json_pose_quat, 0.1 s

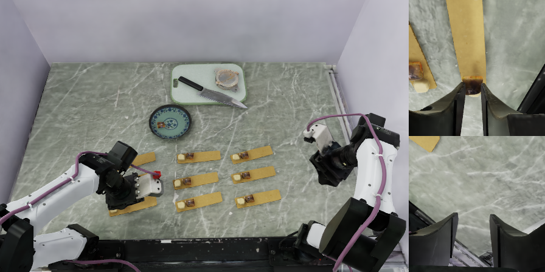R 190 -368 129, 25 29 -92, 74 -67 -1, 40. L 143 216 43, 2 -23 -97, -99 -17 2, 21. Camera -179 6 955, 52 -3 -85, -2 -100 3
{"right": {"position": [0.190, -0.368, 0.129], "rotation": [0.084, -0.896, -0.398, -0.176], "gripper": 0.040}, "left": {"position": [0.143, 0.216, 0.043], "rotation": [0.082, 0.761, -0.639, 0.082], "gripper": 0.021}}

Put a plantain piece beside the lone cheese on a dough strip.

{"right": {"position": [0.190, -0.369, 0.129], "rotation": [0.084, -0.896, -0.399, -0.176]}, "left": {"position": [0.146, 0.214, 0.041], "rotation": [0.075, 0.764, -0.635, 0.089], "gripper": 0.019}}
